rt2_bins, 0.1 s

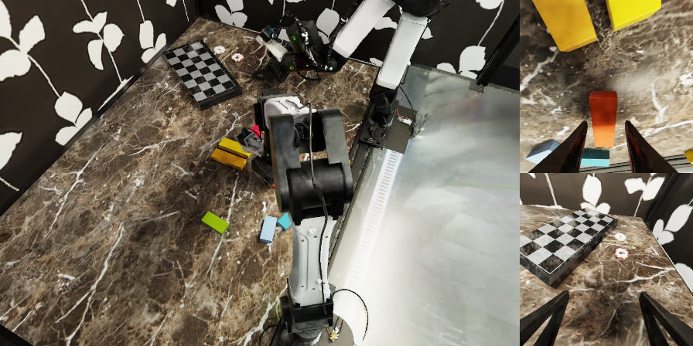R 377 -322 61, 87 -12 -48, -8 -99 11, 93. L 191 15 22, -1 0 -100, -33 -94 0, 50. Camera 27 455 740, 24 -51 -83, -91 -42 0

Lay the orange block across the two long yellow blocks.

0 128 128 128 128 128 128 0 128 128 128 128 128 128 128
